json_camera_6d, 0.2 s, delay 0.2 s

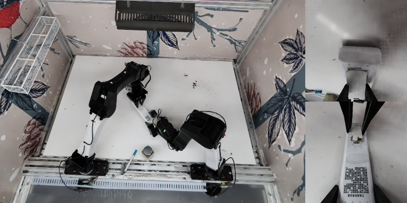R -10 111 1008, -54 -35 76, 79 -53 32, 49. L -79 19 1025, 6 75 66, 80 -43 42, 24. Camera 945, 2 -49 -87
{"right": {"position": [-0.010, 0.111, 1.008], "rotation": [-0.291, -0.773, -0.563, 0.789, -0.527, 0.315], "gripper": 0.049}, "left": {"position": [-0.079, 0.019, 1.025], "rotation": [-0.593, -0.503, 0.629, 0.803, -0.427, 0.416], "gripper": 0.024}}

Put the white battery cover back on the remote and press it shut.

{"right": {"position": [0.002, 0.132, 1.025], "rotation": [-0.372, -0.791, -0.485, 0.785, -0.547, 0.291], "gripper": 0.025}, "left": {"position": [-0.078, 0.024, 1.038], "rotation": [-0.593, -0.503, 0.629, 0.803, -0.427, 0.416], "gripper": 0.014}}
